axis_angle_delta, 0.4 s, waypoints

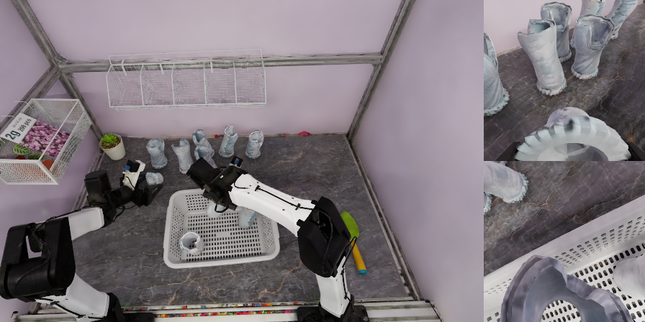R 343 0 162, 52 1 -85, -37 -90 -24, 56. L 417 255 136, 72 -58 -38, -61 -79 4, 69. Camera -116 -50 876, 64 -1 -77, -3 -100 -1

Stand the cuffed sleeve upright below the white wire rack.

right position: 1.0 -0.6 5.1; rotation: 0.98 -0.14 0.15 18.0; gripper: 1.5
left position: 1.0 -3.9 5.9; rotation: -0.32 -0.85 -0.42 10.1; gripper: 2.8
